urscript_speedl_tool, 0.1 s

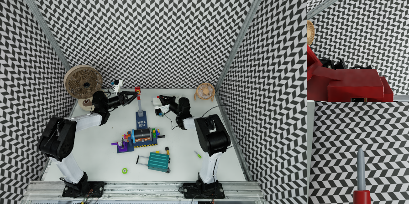R 43 679 594, -68 6 73, 3 -99 11, 13. L -104 577 529, 93 -12 34, 8 -86 -51, 41. Camera 871, -1 77 64, 100 1 0

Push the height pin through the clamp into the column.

speedl(in_tool([0.024, 0.002, 0.021, -0.03, 0.07, -0.08]), a=5) # right
rq_move(255) # right
speedl(in_tool([-0.001, 0.002, -0.004, 0.00, 0.00, 0.00]), a=5) # left
rq_move(176) # left
